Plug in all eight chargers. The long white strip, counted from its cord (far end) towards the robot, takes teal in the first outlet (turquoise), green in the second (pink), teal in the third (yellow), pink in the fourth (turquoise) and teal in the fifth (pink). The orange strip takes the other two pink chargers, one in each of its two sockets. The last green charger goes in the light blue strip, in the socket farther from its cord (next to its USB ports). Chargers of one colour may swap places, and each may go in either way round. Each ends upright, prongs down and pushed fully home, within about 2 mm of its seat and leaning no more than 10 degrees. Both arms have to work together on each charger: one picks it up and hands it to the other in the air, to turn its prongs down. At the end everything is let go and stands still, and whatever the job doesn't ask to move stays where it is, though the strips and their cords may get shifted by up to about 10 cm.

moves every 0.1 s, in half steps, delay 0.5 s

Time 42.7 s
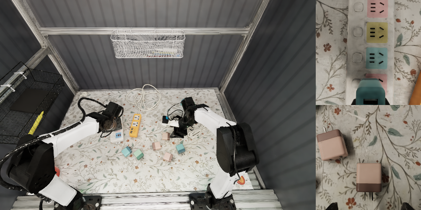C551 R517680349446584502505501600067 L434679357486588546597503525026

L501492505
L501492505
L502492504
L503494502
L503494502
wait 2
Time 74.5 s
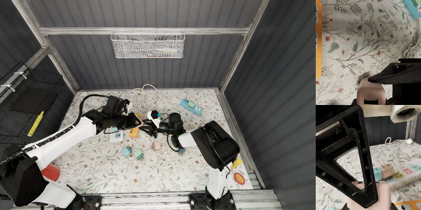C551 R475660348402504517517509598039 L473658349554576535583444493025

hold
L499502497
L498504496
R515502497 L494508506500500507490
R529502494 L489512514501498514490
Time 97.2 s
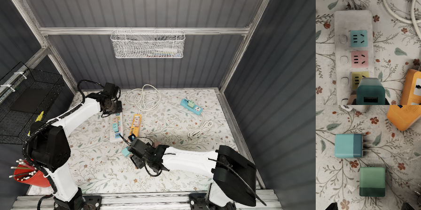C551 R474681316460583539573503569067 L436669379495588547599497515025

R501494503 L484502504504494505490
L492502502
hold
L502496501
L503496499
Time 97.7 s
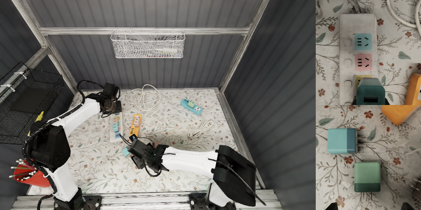C551 R476681317464585539574501567067 L433670380492587549598499518025

L501496498
L501496498
L501496498
L501496498
hold
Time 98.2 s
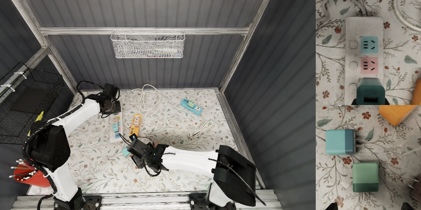C551 R476681317465585540575500566067 L432670381489586550598501520025

L501496498
hold
L499506497
L496514495
L493520491
L494516494
L498506499
L502498501505500499490
L502498501505502499490
L501500498
L503502499
L502504504
L502500504
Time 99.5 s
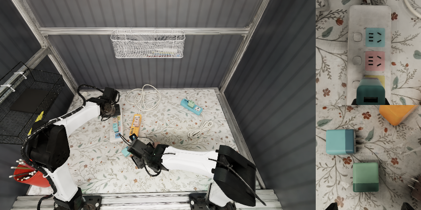C551 R476681317465585540575500566067 L430676378488587548598502521025

L502496504
L502496504
L502494504
L502494504
L503496502
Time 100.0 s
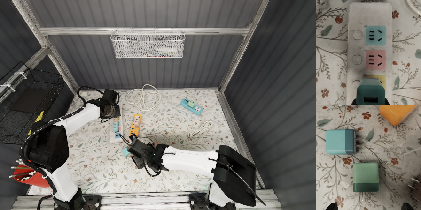C551 R476681317465585540575500566067 L430677378488587548598501521025

L503496502
L502496501
L502496501
hold
hold
hold
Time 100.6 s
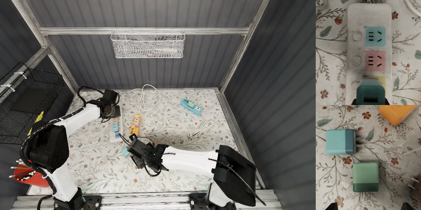C551 R476681317465585540575500566067 L430677378489586549598501521025

hold
R490518508 L504502498
R482536515 L505506496
R476556521500498500500 L505508496
R478568522 L505510496
R483560518 L505510499
R491554515 L506510501
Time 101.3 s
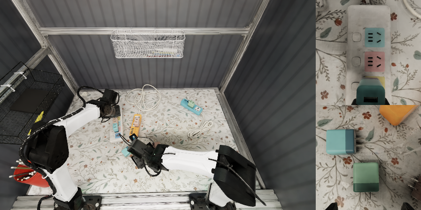C551 R476681317464584540575500566067 L430677378489586550598501520025

R497548512 L506510501
R507548509 L506512501
R511540504 L505514499
R514532504499498495500 L505516499
R515524502500498493500 L505518499
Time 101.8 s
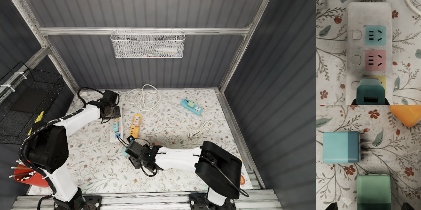C551 R471689319463584539574501567067 L430678378489586549598501520025

R518524501500500493500 L505518499
R519526500498500492500 L504526498
R521526501498500492500 L505534496
R519524500498500492500 L504542493496500500490
R513516501 L503546490493500500490
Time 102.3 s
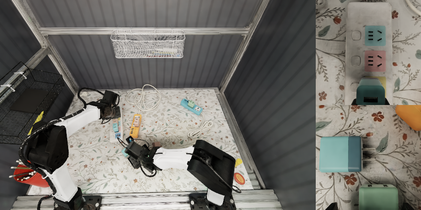C551 R469693320461583540574502568067 L430679378489586550598501520025

R504506500 L503552488490500501490
L501558487490500501490
L501566482487500502490
L501574479486500504490
L500584477485500503490
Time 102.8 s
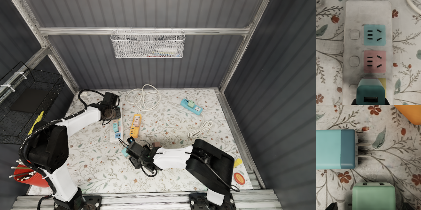C551 R471695320463584539574501568067 L430681378490585551598500520025

L498594471482500503490
L499598467477500503490
L497602461474500505490
L498588464474500505490
L499578467474500505490
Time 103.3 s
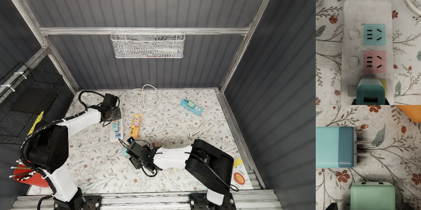C551 R471696320463584539573500568067 L430682379490584554598498520025

L498564471476500505490
L499552474476500505490
L500544477478500506490
L501538479479500504490
L501534482479500504490
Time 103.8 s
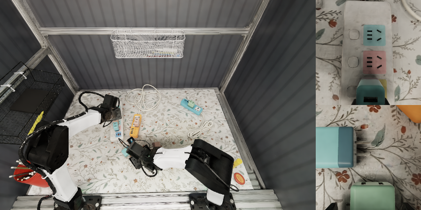C551 R471696320463584539573500568067 L430683380491582557598497520025

L501532482482500503490
L502528485482500503490
L503524488485500503490
L503518490486500504490
L503520490487500502490
L502522492487500502490
L504524493489500503490
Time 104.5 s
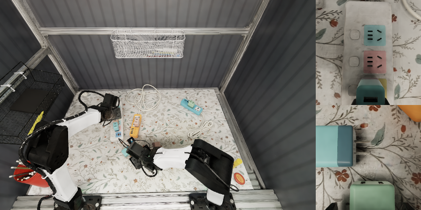C551 R471696320464585539573500568067 L430682379490583555598498520025

L504524493489500503490
L504524493489500503490
L504524493489500503490
L501522494490500501490
L500522493492500502490
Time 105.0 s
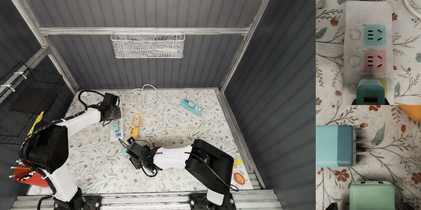C551 R471696320464585539573500568067 L430681379490584554598499520025

L500516493495498501490
L501516491495500501490
L498516492495498501490
L498514492
L498514492
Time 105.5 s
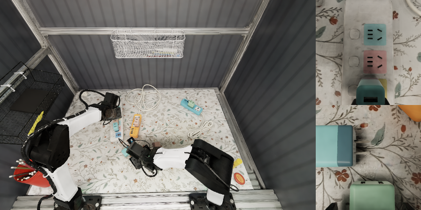C551 R471696320464585539573500568067 L430682379490585552598500520026

L496514491
L496514491
L498514492
L498512492
L497512494
L497512494
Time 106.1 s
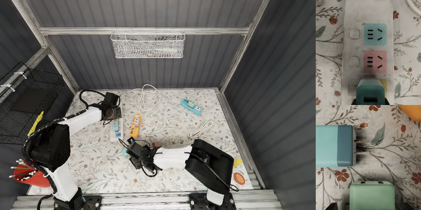C551 R471696320464585539573500568067 L430682379489585552598499521026

L499510495
L499510495
L499510495
L499510495
L499510495
L499510495
L499510495
L499510495
L499510495
L498520492
L497530489495502501490
L498540487493502500490
L497550485492502502490
L499554483493502500490
L500500500500500500490
L500500500
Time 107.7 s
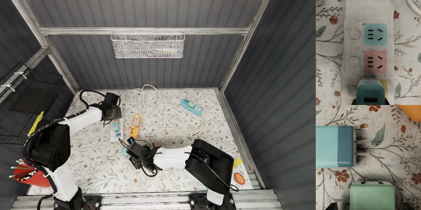C551 R471696320464585539573500568067 L430682379489585552598500521026

hold
hold
hold
hold
R500500500500500500460 L502500501501500498520
